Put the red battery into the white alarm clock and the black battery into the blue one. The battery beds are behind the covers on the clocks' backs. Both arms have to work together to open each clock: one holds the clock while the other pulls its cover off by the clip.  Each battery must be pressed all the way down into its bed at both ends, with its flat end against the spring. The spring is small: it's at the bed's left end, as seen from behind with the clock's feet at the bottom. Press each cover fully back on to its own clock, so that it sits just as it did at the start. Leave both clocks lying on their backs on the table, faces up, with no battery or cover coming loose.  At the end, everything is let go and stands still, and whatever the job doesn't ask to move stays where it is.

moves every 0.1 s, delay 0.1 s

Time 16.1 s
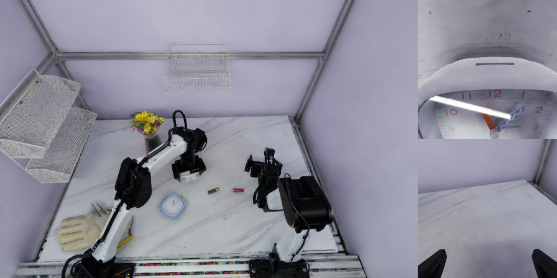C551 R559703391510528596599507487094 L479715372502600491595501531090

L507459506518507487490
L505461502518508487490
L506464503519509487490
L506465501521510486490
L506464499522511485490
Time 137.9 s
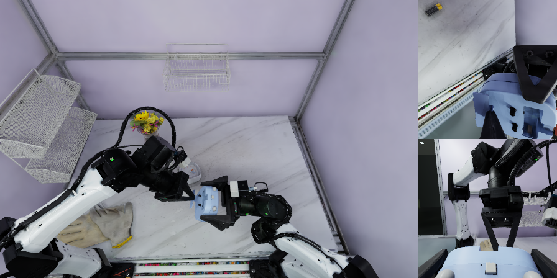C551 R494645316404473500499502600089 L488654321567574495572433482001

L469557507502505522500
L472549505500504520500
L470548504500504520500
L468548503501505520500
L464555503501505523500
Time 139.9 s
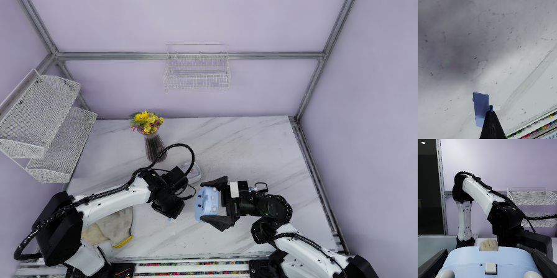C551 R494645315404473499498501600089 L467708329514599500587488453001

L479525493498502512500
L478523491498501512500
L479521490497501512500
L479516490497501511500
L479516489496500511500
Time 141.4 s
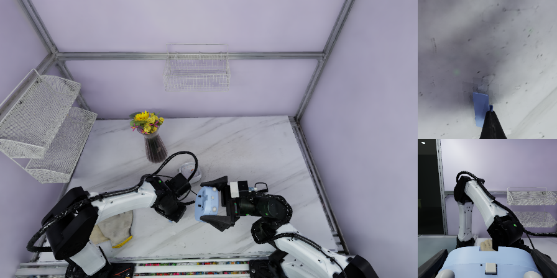C551 R494645315404473499498501600089 L467717330511599503586492450001

L482507489496500508500
L487504492497500506500
L493502495498500503500
L496501497
hold
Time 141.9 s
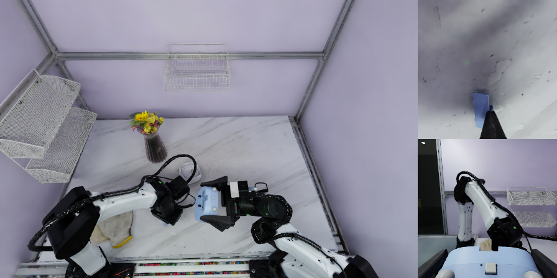C551 R494645315404473499498501600089 L462719328503600500587497450001

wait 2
L500500500500499500509
L500500500500499500509
L500500500500499500507
hold
L502499501
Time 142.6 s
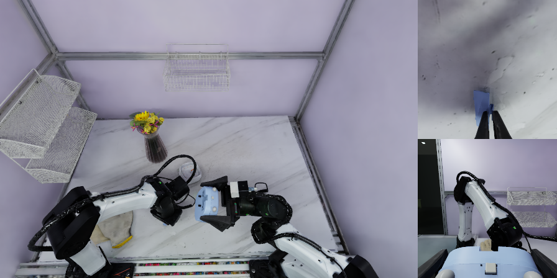C551 R494645315404473499498501600089 L461719327502600499587498450008

L502499501
L502493501
L502487501
L502482501
L504476503
L518468514505507495506
L530462522507514492506
L539464529509520490508
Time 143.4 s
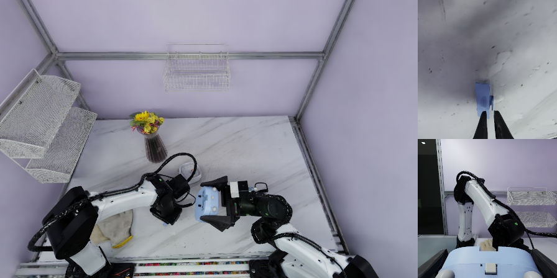C551 R494645315404473499498501600089 L462715328501600498586498449012

L541473529508522490505
L533486522506520494500
L534491521505520494505
L538489524506521493505
L538488523507519492500
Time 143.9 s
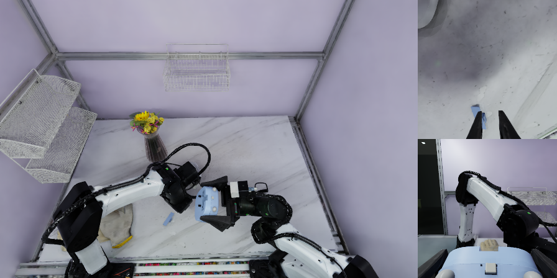C551 R494645315404473499498501600089 L474709338509599505573497432021

L542488525507520490505
L544489525507521490505
L542490524507520490500
L542491525507520489500
L539492522506519490500
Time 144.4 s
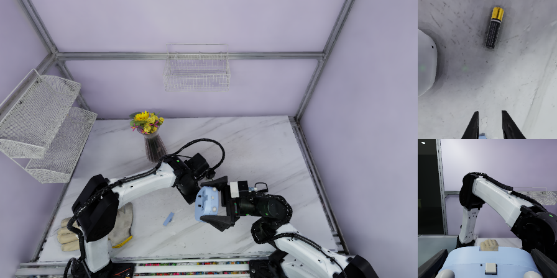C551 R494645315404473499498501600089 L486708347516598508557497418026

L539492522506517490500
L534493519506514490500
L527495515505512491500
L524497513505511492500
L523497513504510492500
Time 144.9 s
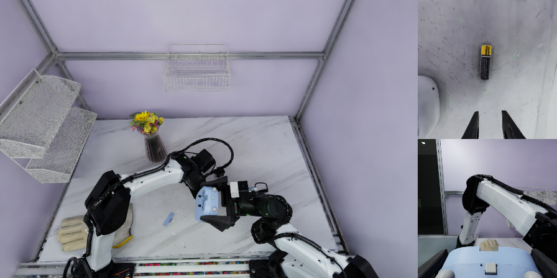C551 R494645315404473499498501600089 L494709352523597508543498410026

L522497513504508492500
L521496513504507492500
L520495513504506492500
L520495513504506492500
L519495512504506492500
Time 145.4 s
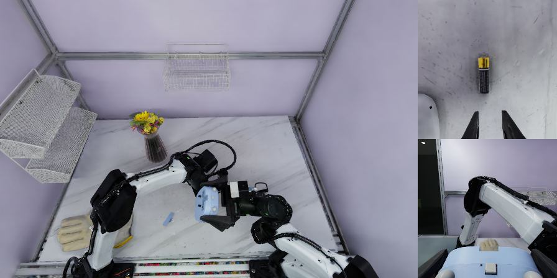C551 R494645315404473499498501600089 L497712354525596508536498407026

L517493511503505492500
L516491510503504493500
L515490508503503493500
L514490508503502494500
L512490508502502494500
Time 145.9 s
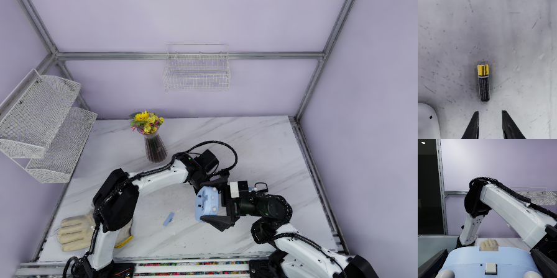C551 R494645315404473499498501600089 L499713355527596508533499405026

L512491508502502494500
L511492507502502495500
L507495504501501496500
L503498502
hold
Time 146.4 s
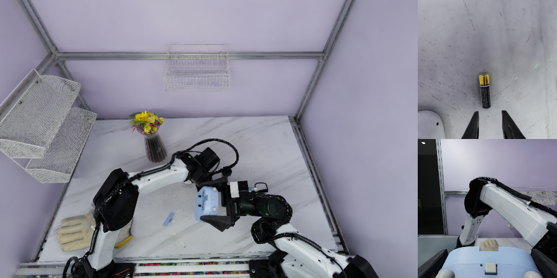C551 R494645315404473499498501600089 L502711356532594509531499405026

hold
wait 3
L498507501500498501500
L497513502500496501500
L495518502500494501500
L492521502500492502500
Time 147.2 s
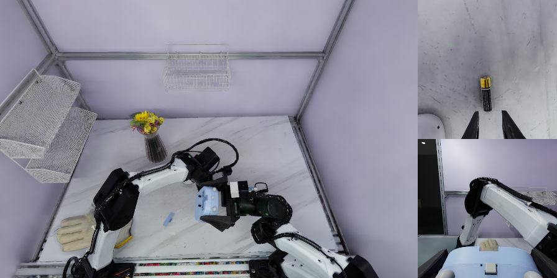C551 R494645315404473499498501600089 L503711357534594510531499405026

L492519501500493503500
L493517502500494502500
L495515502500495502500
L494515500500496502500
L494515500500497503500
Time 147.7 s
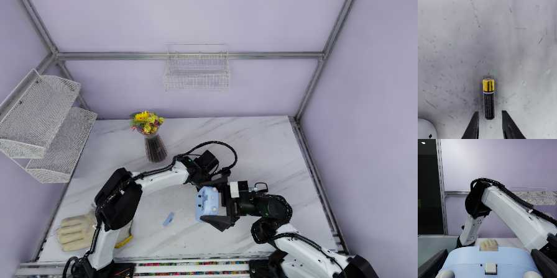C551 R494645315404473499498501600089 L502716358533594511535499406027

L493516499500497503500
L494516499500497503500
L493514499500497503500
L494511499500497503500
L494508498500497502500
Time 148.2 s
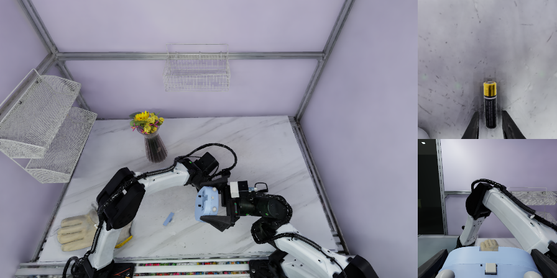C551 R494645315404473499498501600089 L502719358533594511535499406027

L494507498500497502500
L493507498499497503500
L493506498499497503500
L494505498499498502500
L495505498
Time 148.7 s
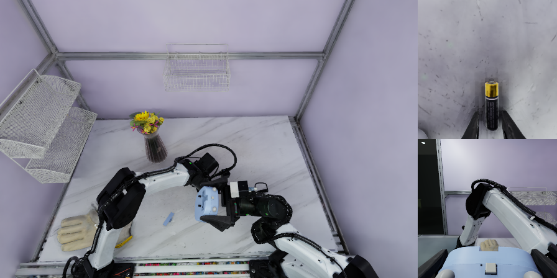C551 R494645315404473499498501600089 L502720358532594512537499407027

L496503498
L497502499
L497502499
L498501499
L498501499
L498501499
L498501499
L498501499
L498501499
L498501499
L498501499
L498501499500500501491
L498501499500500501491
L498501498500500501485
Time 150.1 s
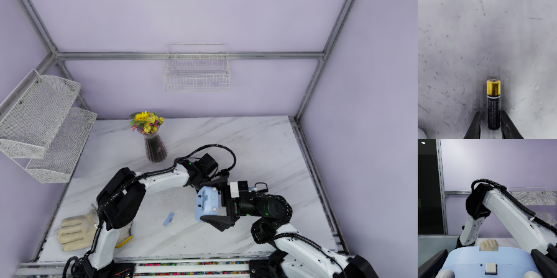C551 R494645315404473499498501600089 L501720358532594513538500407021

L499501496499501501487
L499501496499501501490
L499501496499501501490
L500501496499501501495
L500501497499501501495
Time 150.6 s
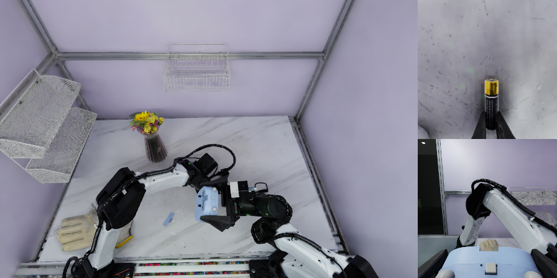C551 R494645315404473499498501600089 L501720359532594513538500407012

L500501498499500501495
hold
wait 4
L499488499
L499476500
L499459498496496495490
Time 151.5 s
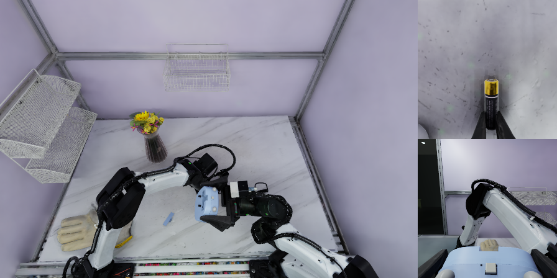C551 R494645315404473499498501600089 L500720357529595511538499408012

L501444498493492489490
L505430496492489482490
L508417498492486477490
L513428502497489478490
L514430499496489478490
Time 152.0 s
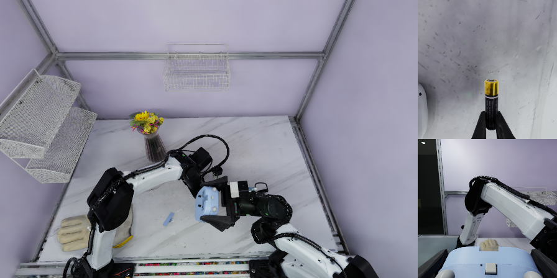C551 R494645315404473499498501600089 L494709352530595499548484414012

L511433495494489478490
L508428491492487476490
L506420490492486475490
L504418487492486474490
L503423483490486475490
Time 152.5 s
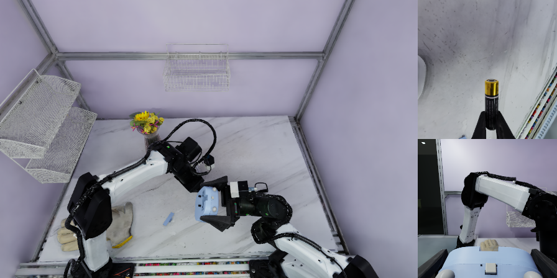C551 R494645315404473499498501600089 L492692347544589492558465427012

L501427481489486475490
L499431479488486476490
L498433477488486476490
L498432476489486476490
L497432475489487476490
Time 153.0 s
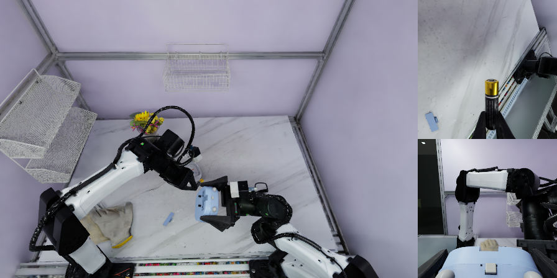C551 R494645315404473499498501600089 L487673338562578488563442448012

L496432474489487476490
L495434472489487476490
L494436470489487476490
L495438469490487476490
L496439469491487476490
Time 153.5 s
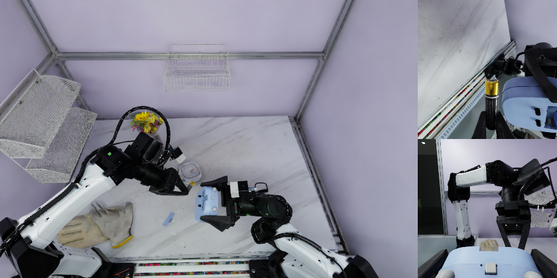C551 R494645315404473499498501600089 L482656326576564488560424474012

L500445471493488477490
L503451473494490478490
L507459482498494481490
L514466486499495482490
L519471490501495482490
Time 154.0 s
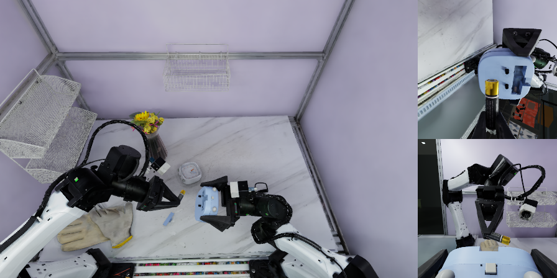C551 R494645315404473499498501600089 L478647314585552492552415497012

L519473492503496483490
L518470499506496484490
L518467505509496484490
L518469505510498486490
L516472504510498487490
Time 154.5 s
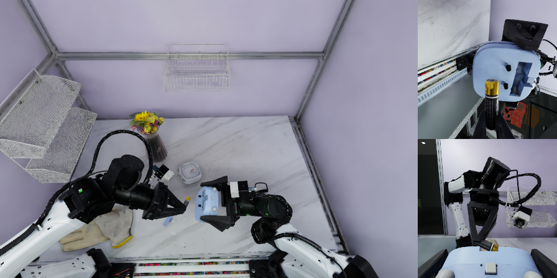C551 R494645315404473499498501600089 L483649310587548492548413506012

L516472504510499487490
L516474504510499487490
L516475504510499487490
L514473504510500487490
L511472505510500488490
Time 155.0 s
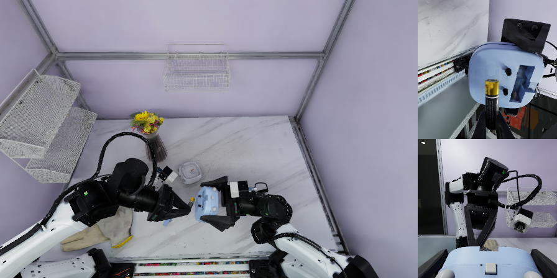C551 R494645315404473499498501600089 L486650310588547494548412507012

L509470505510500488490
L508470504510501488490
L508469503510501487490
L508469503510501487490
L508471503510501488490
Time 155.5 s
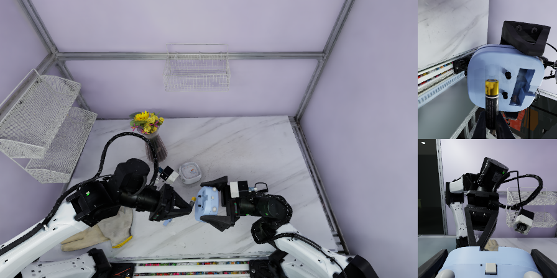C551 R494645315404473499498501600089 L487649311588546495547412506012

L506474502508501490490
L504478502507501491490
L503483502505500493490
L502488501504500495490
L502493501502500497490
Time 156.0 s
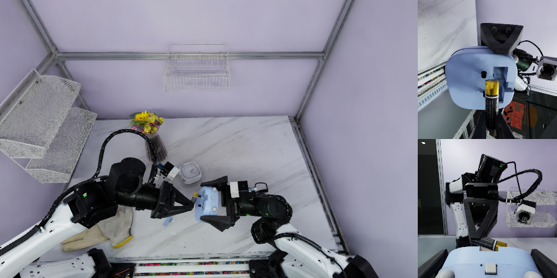C551 R494645315404473499498501600089 L488644311592539497539408500012

L501498500
hold
hold
L500502500
hold
hold
L500502500
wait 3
L504504500
L507507501
L511508501
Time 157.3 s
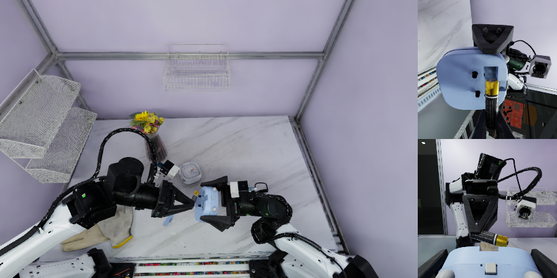C551 R494645315404473499498501600089 L489642311593537497537407499012

L512508503
L509507504
L508507505
L509507505
L510508505
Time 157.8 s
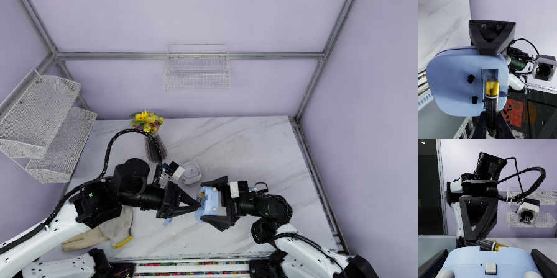C551 R494645315404473499498501600089 L492643310593537496537407498012

L508507507
L505505509
L503504508
L502503507
L501502507
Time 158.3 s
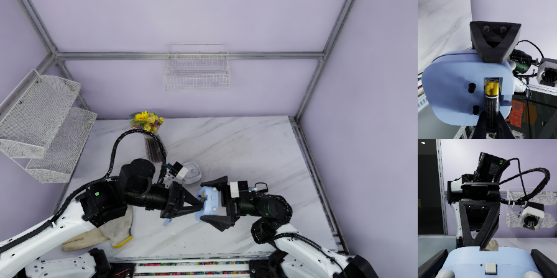C551 R494645315404473499498501600089 L495645311593538496538407499012

L501502506
L501502506
L501502505
L500503504
L500503503
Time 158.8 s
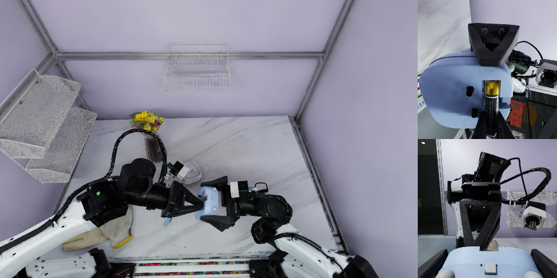C551 R494645315404473499498501600089 L495644311593537496537407499012

L499503502
L499503501
L499503501
L499502501
L500502500
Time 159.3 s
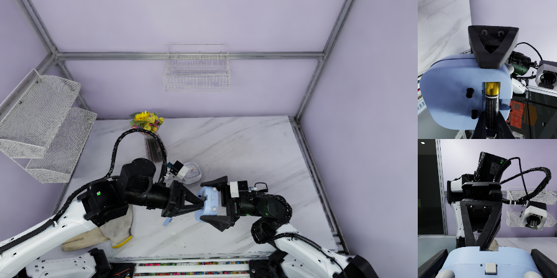C551 R494645316404473499498501600089 L495645312593537497537407499012

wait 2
L500501500500500500514
L500502500500500500510
L500502500500501500508
L500502499
hold
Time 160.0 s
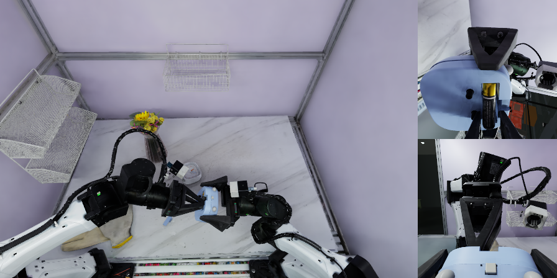C551 R494645316404473499498502600089 L495645312593537498537407498022

hold
L500502499
L499502499
L498503499
L494502499
L491501499
L491501499
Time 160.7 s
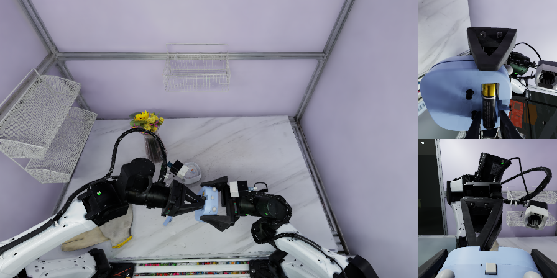C551 R494645316404473499498502600089 L495645313593536497536407497022

L490500497
L489500496
L488500496
L491499493499500501495
L495495490499501500495
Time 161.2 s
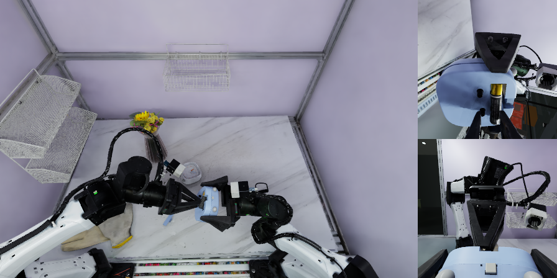C551 R494644315404472498498500600089 L492645314593537498537407499021

R499503501 L497492490500501499489
R499503501 L497491492500501498492
R499503501 L498490493
R500503501 L498490493
R500503501 L498490493
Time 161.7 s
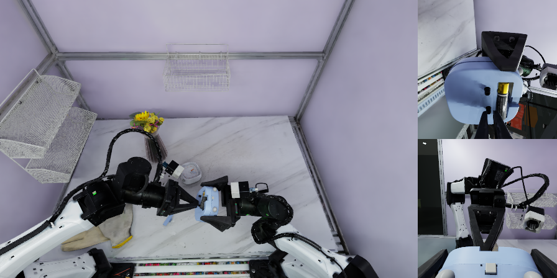C551 R494644315404472498498500600089 L492646313592538498538408500009

R500502501 L498490493
L498491493
L499493495
L500496498
L501498500
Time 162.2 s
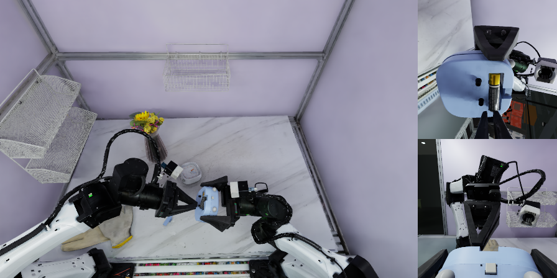C551 R494645315404473499498501600089 L491644312593537497537407499009

L501498500
L501497500
L501497500
L501498501
L501498501
L501498501
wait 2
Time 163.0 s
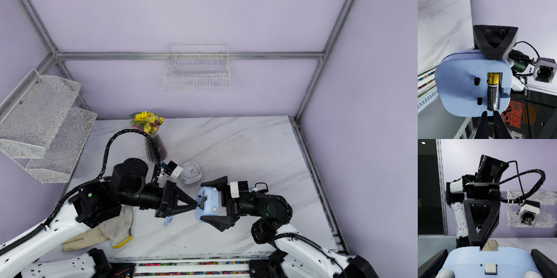C551 R494645315404473499498501600089 L491644312593536497536407499009

hold
hold
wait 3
R495498499500498500490
R491497499500496499490
R488493500500495500490
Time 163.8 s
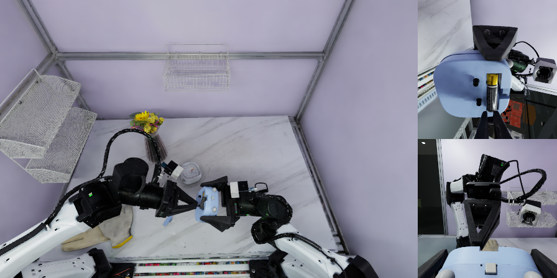C551 R494645315404473498498501600089 L491644312593537497537407499009

R487487501501495500490
R491488500502497501490
R495490499
R489482501502497503490 L500502500
R484473503503496504490 L500503501
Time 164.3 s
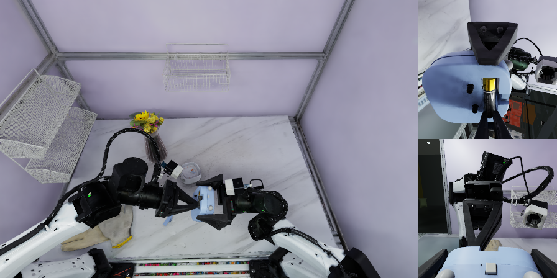C551 R491644315404474494494501600089 L491643311593536497536407499009

R485474503504497504490 L500503501
R490478502503499504490 L502506501
R495484501502501504490 L503509501
R496486502501501503490 L503511501499500503500
R496486502501501503490 L504511501499500503500
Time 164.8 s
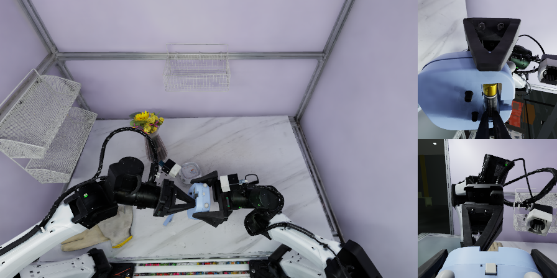C551 R488641316404474490489500599089 L490641311594534498534406498008

R496486502501501503490 L504511501499500503500
R497487502501501503490 L504512501499500503500
R497489503501501503490 L503512501499500503500
R497490503501501503490 L503512501499500504500
R497490503501501503490 L503512501498500504500
R497490503500501503490 L503513501498500504500
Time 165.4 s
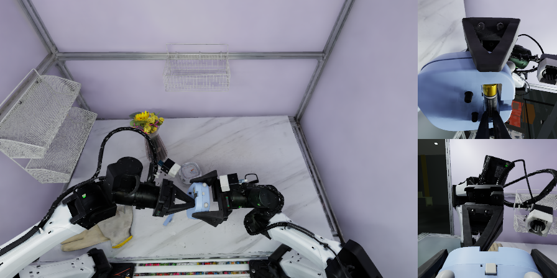C551 R488640315404474489489499599089 L490640311594533498533406497008

R498491503500502503490 L503512501499500503500
R498491503 L503513501498500504500
R498491503 L503513501498500504500
R498491503 L503513501498500504500
R498492503 L503513501498500504500
R498492503 L503513501498500504500
R498492503 L503513501498500504500
R498492503 L503513501498500504500
R498492503 L503514501498500504500
R498492503 L503513501498500504500
R498492503 L503513501498500504500
R502502502498503501490 L503514501498500504500
R505510501497503500490 L503514501498500504500
R506512501497504500490 L503513501498500504500
R510516500497505499490 L503513501499500503500
R512516499497505499490 L502511501
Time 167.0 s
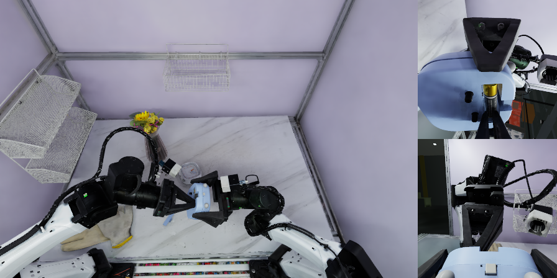C551 R488641315404473491491500600089 L491641311594534497534406498008

R511513498498504499490 L501509501
R508510499499503499490 L499505506500498502493
R506508500 L497503510501497501493
R505507500 L497502509
R504507500 L498500510
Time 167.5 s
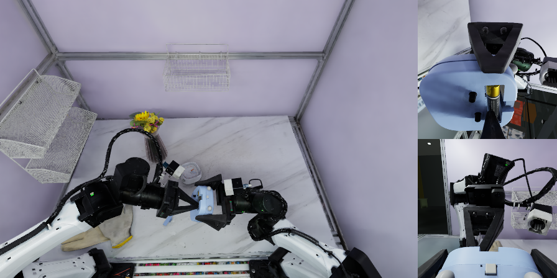C551 R491643315404474494494501600089 L492644312593536496536407498000

R504507500 L498499510
R504506500 L498498512
R504504499 L498496511
R503501498 L498493506
R502498497 L497491502
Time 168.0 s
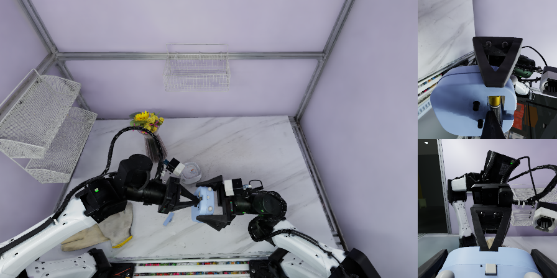C551 R491645315403475496495503600089 L492646316592538498538408499000

R501498497 L497490500
R501498498 L497490500
R500499499 L497491501
R500499499 L497491501
L497492500
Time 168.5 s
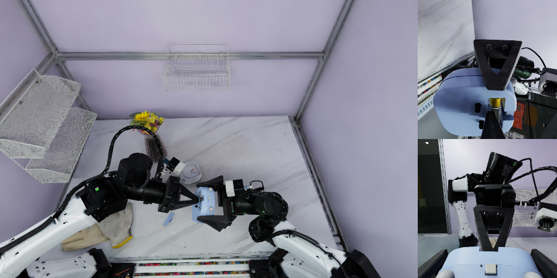C551 R492644315404474495495501600089 L492646316592538498538407499000

R499503501 L499490498
R498505502 L500490498
R498505502497500499490 L500492498
R498504502 L500495498
R499504502 L500497499
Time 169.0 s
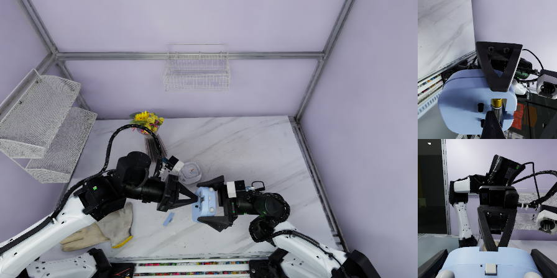C551 R492643314404473494494499600089 L491645316593538498538407499000

R499504503 L500497499
R499504503 L500497500
R499504502 L500497500
R500503502 L500497500
L500498500
